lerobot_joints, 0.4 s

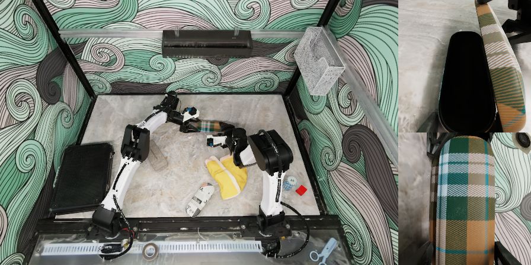R joints 16 118 40 60 -8 -84, 457 -153 51, 87 39 -31, 34 -1 94, 63. L joints -19 163 138 -38 61 59, 505 -40 12, -9 -90 -43, -99 10 0, 56. Camera -162 -30 933, 56 -1 -83, -2 -100 1
{"right_j1.pos": 15.6, "right_j2.pos": 118.5, "right_j3.pos": 39.5, "right_j4.pos": 60.2, "right_j5.pos": -8.3, "right_j6.pos": -83.9, "right_grip.pos": 68, "left_j1.pos": -19.4, "left_j2.pos": 163.3, "left_j3.pos": 138.2, "left_j4.pos": -37.6, "left_j5.pos": 60.6, "left_j6.pos": 59.4, "left_grip.pos": 60}

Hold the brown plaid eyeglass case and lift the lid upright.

{"right_j1.pos": 16.5, "right_j2.pos": 107.6, "right_j3.pos": 37.1, "right_j4.pos": 45.3, "right_j5.pos": -8.5, "right_j6.pos": -80.7, "right_grip.pos": 76, "left_j1.pos": -19.5, "left_j2.pos": 165.0, "left_j3.pos": 142.4, "left_j4.pos": -40.3, "left_j5.pos": 60.3, "left_j6.pos": 58.9, "left_grip.pos": 55}
